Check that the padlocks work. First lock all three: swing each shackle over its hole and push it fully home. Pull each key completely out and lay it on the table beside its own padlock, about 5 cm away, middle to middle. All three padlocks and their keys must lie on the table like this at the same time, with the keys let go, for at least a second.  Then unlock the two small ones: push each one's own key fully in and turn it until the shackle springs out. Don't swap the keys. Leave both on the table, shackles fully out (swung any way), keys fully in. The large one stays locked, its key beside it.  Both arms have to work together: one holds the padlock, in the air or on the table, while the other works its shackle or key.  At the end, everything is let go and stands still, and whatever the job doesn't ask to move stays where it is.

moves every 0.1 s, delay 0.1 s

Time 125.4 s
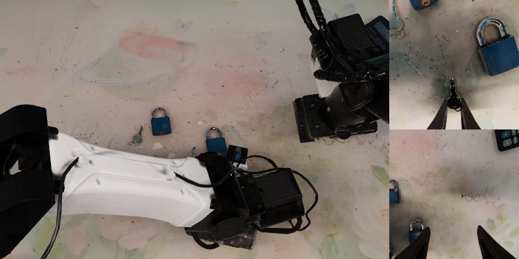C556 R552652354497593535599498515068 L513672319506594532597503476019

R491494509502497505500 L515500513501500497500
R491494508503498505500 L515500513501500497500
R492493508503498505500 L515500512
R492494507503499505500 L514500512
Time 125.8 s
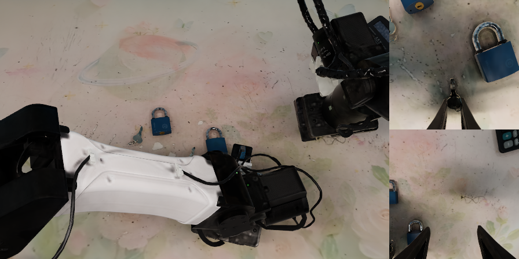C556 R552652355496593535599498516068 L515673321506594533597502476019

R492494506502499505500 L514499513
R494494506502499504500 L513499513
R496495505502500503500 L511499511
R498497503 L509499509
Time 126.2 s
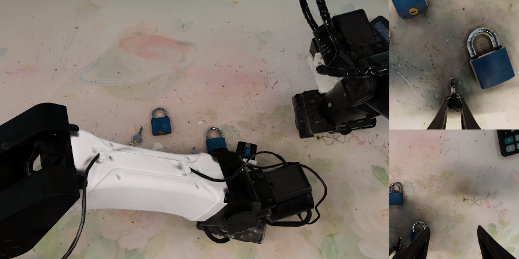C556 R551650356493593537598501517068 L516673322506594533597502476019

L508498508
L507498508
L507498508
L506499506
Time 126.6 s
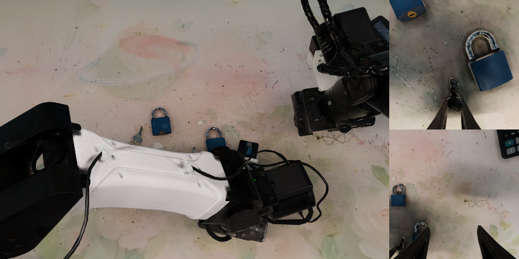C556 R550650356492592537598502517068 L517673323507594533597502476019

L505499503
L503500501
hold
hold
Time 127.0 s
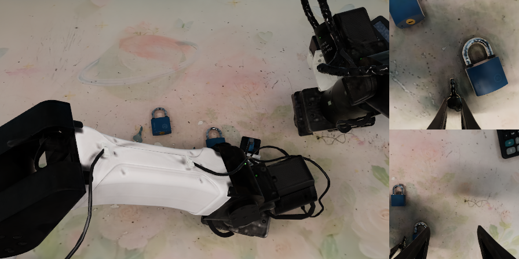C556 R550650356492592537598502517068 L518673324508594534597501475019

hold
hold
hold
L500499500499500500514
L500498500499499500510
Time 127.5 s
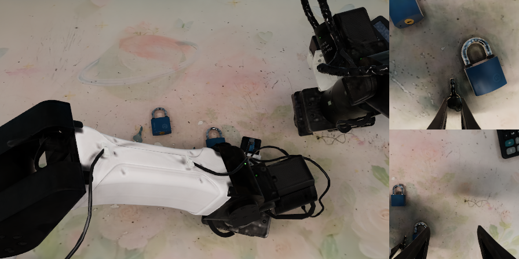C556 R550650356492592537598502517068 L519673324508594533597500475021

L500496500500500500505
L499495499
L497485498
L497474498
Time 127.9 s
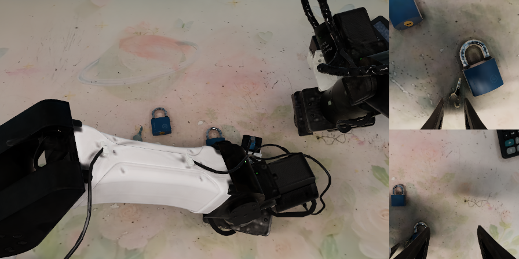C556 R550650356492592537598502517068 L519672325509594533597499476029

L498467498
L497463498
L495465498
L494467497
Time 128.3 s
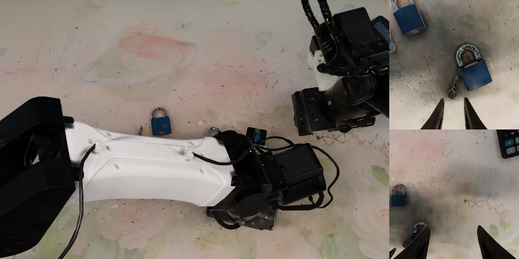C556 R550650357492592537598502517068 L520666325509594533597499476029

L494473497
L494477497
L495482497
L495484498
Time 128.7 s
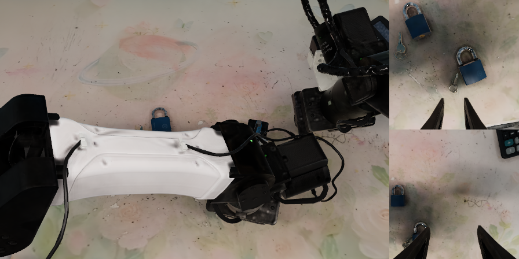C556 R550650357492592538599502517068 L520662325508594533597500476029

L496485498
L497484498
L498484498
L498484498
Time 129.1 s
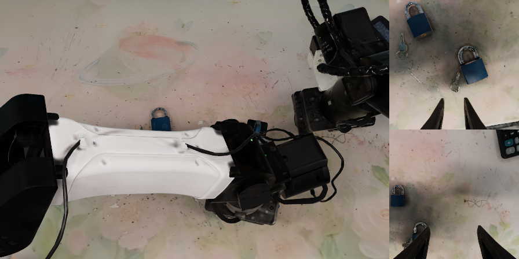C556 R550650357492592538599502517068 L519661325507594532597501476029

L499487499
L500492499
hold
L500502499
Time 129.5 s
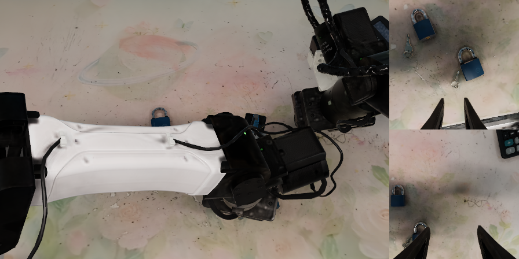C556 R550650357492592538599502517068 L519657325509594533597499476029

L500502500
L500502500
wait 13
L492502512498499501500
L483503523495499501500
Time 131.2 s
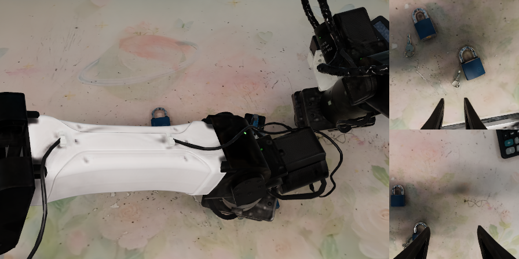C556 R550650357492592538599502517068 L518657325508594533597500476029

L476504533493499502500
L472505536491500502500
L472506532490502501500
L481506518491504501500
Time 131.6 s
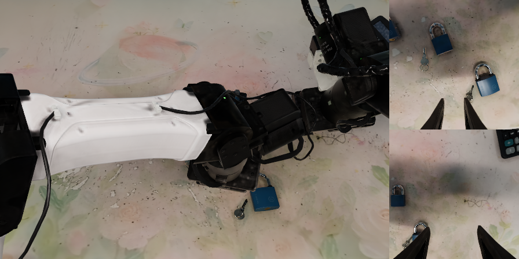C556 R550650357492592538599502517068 L512658337505595530598501480029

L482508516491504501500
L483509516491504501500
L482511517490503501500
L482511518491502501500
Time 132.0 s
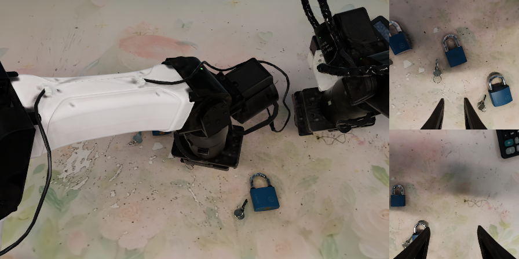C556 R550650357492592537599502517068 L505660347505597524598501479029

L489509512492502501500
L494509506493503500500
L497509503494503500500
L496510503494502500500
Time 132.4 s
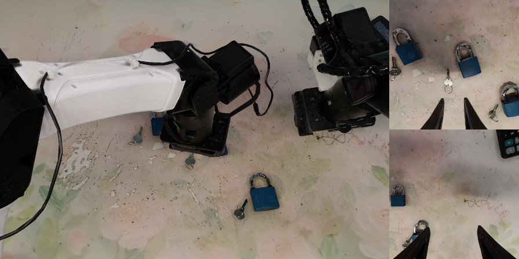C556 R550650356492592537599502517068 L501662351503598520597501477029

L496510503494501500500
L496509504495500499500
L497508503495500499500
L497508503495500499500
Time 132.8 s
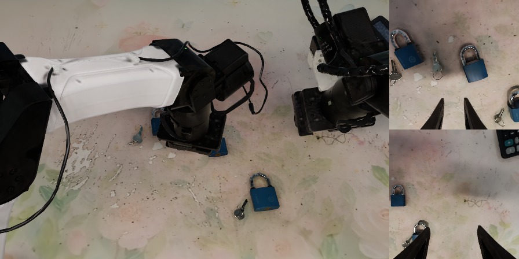C556 R550650356492592537599502517068 L500664353503598517597502477028

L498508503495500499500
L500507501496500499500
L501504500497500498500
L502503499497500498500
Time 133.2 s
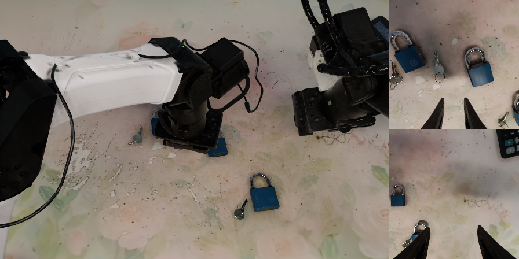C556 R550650356492592537599502517068 L499666354502599516597502477028

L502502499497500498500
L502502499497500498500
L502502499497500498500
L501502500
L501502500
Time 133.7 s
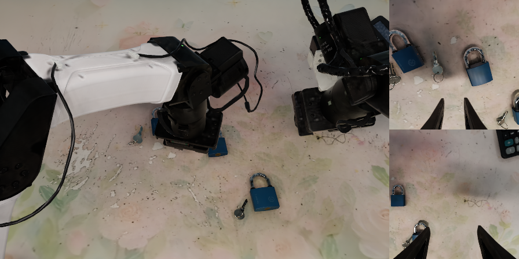C556 R550650356492592537599502517068 L499666354503599514597500477028

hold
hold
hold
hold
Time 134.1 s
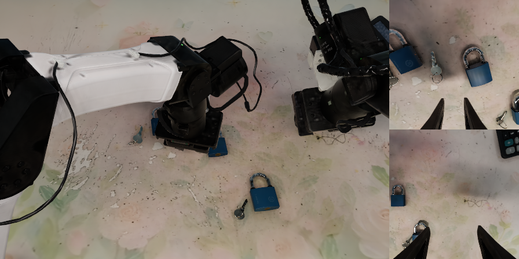C556 R550650356492592537599502517068 L499666354504599513597499477028

hold
L498501505500499501494
L496502510500497501494
L492504518500494501500
L488505522500493501500
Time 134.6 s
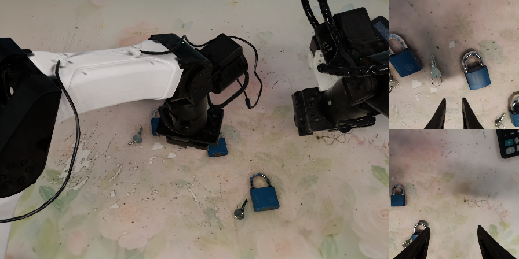C556 R550650356492592538599502517068 L499667357504599513598499479023

L486507524500492501500
L487507522500492501500
L491505515500494501500
L493506511500495500500
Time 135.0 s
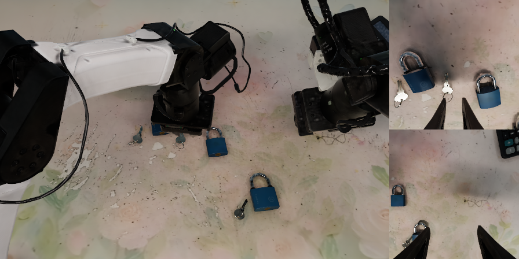C556 R550650356492592538599502517068 L496669365503599513599499486023

L495507509500495500500
L496506507500495500500
L497508504500496501500
L499508501
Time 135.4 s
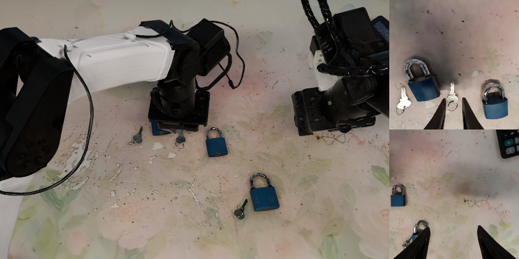C556 R550650356492592538599502517068 L494671367502599513599499489023

L500508501
L500508501
L500510501
L499511500
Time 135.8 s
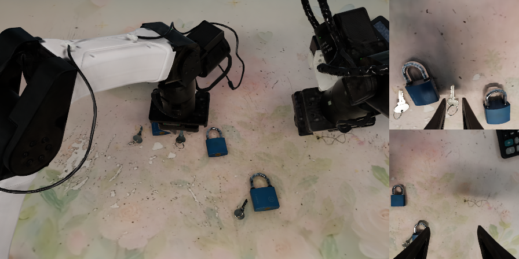C556 R550650356492592538599502517068 L494672368502599513599499490023

L498512498
L497510498
L497508497
L497507497
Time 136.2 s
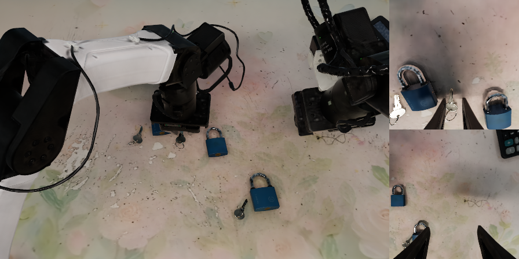C556 R550650356492592538599502517068 L495673368503599513599499490023

L496507497
L496507496
L497506497
L498503498
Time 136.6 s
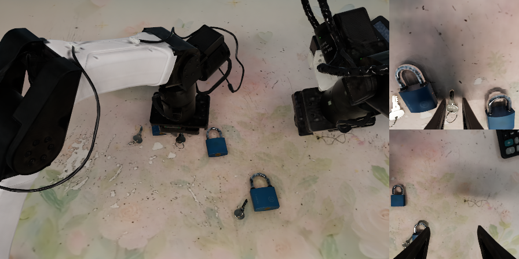C556 R550650356492592538599502517068 L494675368502599513600499491023

hold
hold
L499501500501500500495
L499501500501500500495
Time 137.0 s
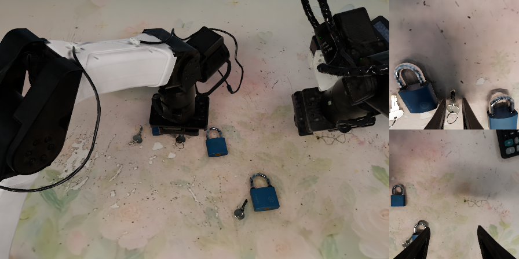C556 R550650356492592538599502517068 L494675367502599513600499492022

L500500500501501500494
L500501499500501500494
L500501499500501500494
L500501499500501500495
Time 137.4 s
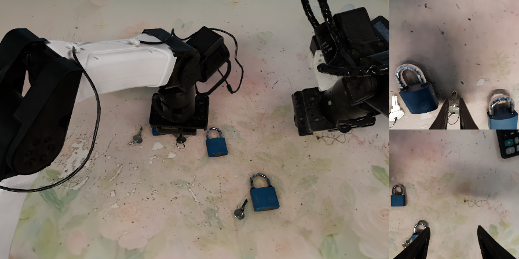C556 R550650356492592538599502517068 L494675368502599513600499492014

L500501498500501500495
L500501498500500500495
L500501498499500500495
L500501498499500500495
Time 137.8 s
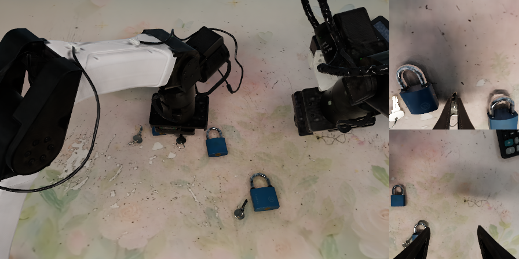C556 R550650356492592538599502517068 L494675368502599514600499492009

L500501498499501500495
L500501498499501500507
L500501498
hold
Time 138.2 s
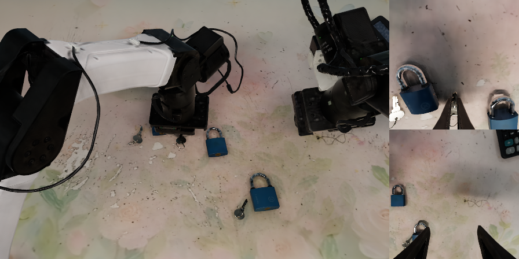C556 R550650356492592538599502517068 L494675368502599514600499492009

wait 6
L500500498500500500504
L500499498
L500495498
L499491499
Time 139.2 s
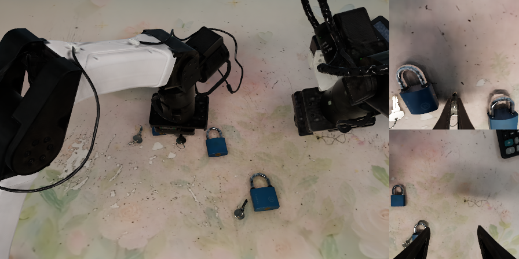C556 R550650357492592538599502517068 L494675368502599514600499492009

L499480499
L500469500
R486503500 L494459496499500495500
R472506500 L490450496500501490500
R460510501 L488443492501501486500
R456515503 L486441489501501484500
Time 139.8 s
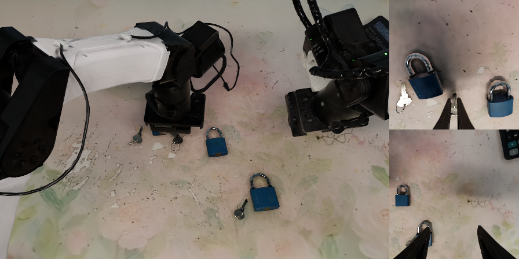C556 R544650356491592538598502520068 L490667365506599510599494491009

R458517506499503500500 L489444485500502483500
R471512507500504500500 L495457488500502487500
R470513508501504500500 L497459486499502487500
R468515507502504500500 L498459484499502486500
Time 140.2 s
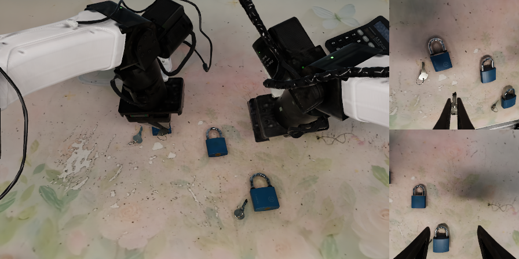C556 R532653356491593536598502520068 L486656361519598507598482491009

R460520505501503500500 L495453479499502484500
R469517504501503500500 L496457485500501486500
R471520506501504500500 L498455485501502486500
R471522507502504500500 L500457482500502485500
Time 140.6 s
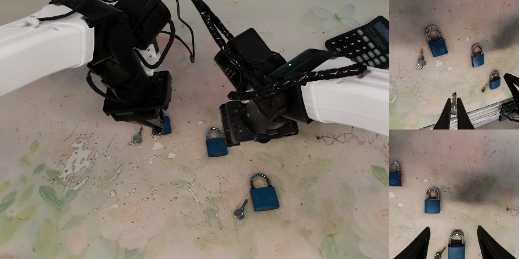C556 R522658357491593536598502520068 L484647356529596505595471491009

R464528506501504499500 L498454477498502484500
R473525504 L499459482500502487500
R481525504501503500500 L500457481500502485500
R489525505502503500500 L500456477499502484500
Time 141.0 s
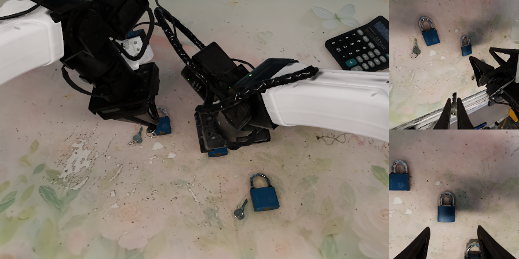C556 R512664357492593536598501520068 L483638350540592502591460491009

R489530505502503500500 L499452474498502483500
R493531502 L500447472499502482500
R497528500 L501446471499503481500
R501525499 L502447471498503481500
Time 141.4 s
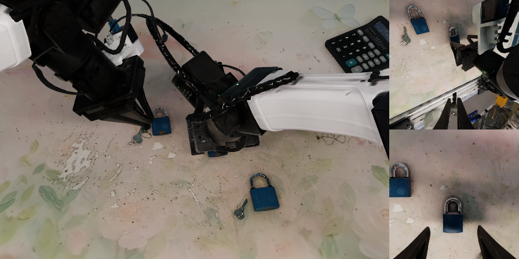C556 R509669359491592538598503518068 L482628343552585498585448492009

R503523499 L503448470498503480500
R503523497499501497500 L504446470498503480500
R504522497498501496500 L505445470499503479500
R505521496498501496500 L506444470499502480500
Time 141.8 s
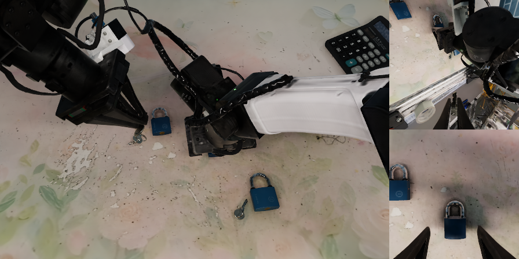C556 R508671360490592539598504517068 L481617335564576493576435493009

R505520496498500497500 L508446473499501481500
R504518497499500497500 L508449476499501482500
R504518497499500497500 L508454479500501484500
R505519496498500496500 L507461483500501486500
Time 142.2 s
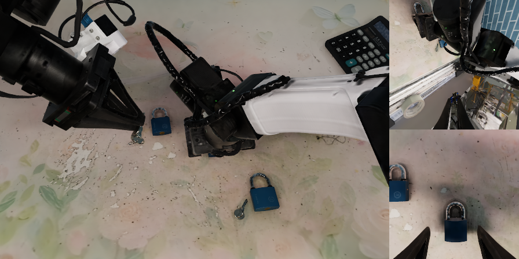C556 R507672360490592539598504517068 L482607328574567491566425495009

R506519495498500496500 L507464486501501488500
R506519495498500496500 L508466488502501489500
R506518495498501496500 L509468489503502489500
R506518495498500496500 L509468490504502489500
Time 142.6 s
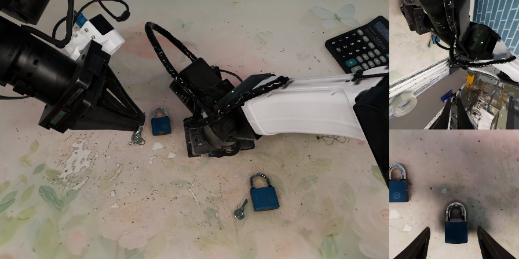C556 R507673361490592539598504517068 L483604325578562489562422499009

R506516495498500497500 L509468491505502489500
R504510496 L509469492505502489500
R500503499 L509469492505502489500
L508471493505502490500
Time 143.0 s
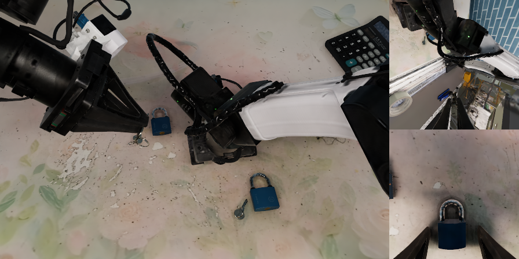C556 R509677359492593537599501517068 L484601323580558487559419500009

L506474494505501491500
L505476496505501492500
L504477496506502493500
L504478496506502493500
